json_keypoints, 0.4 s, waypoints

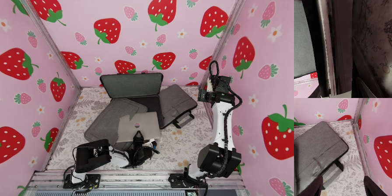R 400 -430 288, 69 -12 -72, -17 -99 0, 69. L 261 -16 49, 98 2 -22, -22 4 -97, 47. Camera -92 -88 879, 63 1 -78, 0 -100 -2
{"right": {"points": [317.3, -415.3, 374.0, 407.4, -385.8, 287.8, 392.0, -473.9, 288.1]}, "left": {"points": [143.8, -19.1, 75.7, 253.5, -15.2, 16.9, 268.1, -17.7, 81.8]}}

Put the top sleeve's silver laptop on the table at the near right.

{"right": {"points": [317.2, -415.8, 373.9, 407.4, -385.5, 288.1, 392.0, -474.2, 287.9]}, "left": {"points": [144.9, -20.5, 77.3, 254.6, -17.6, 18.6, 269.2, -19.6, 83.2]}}
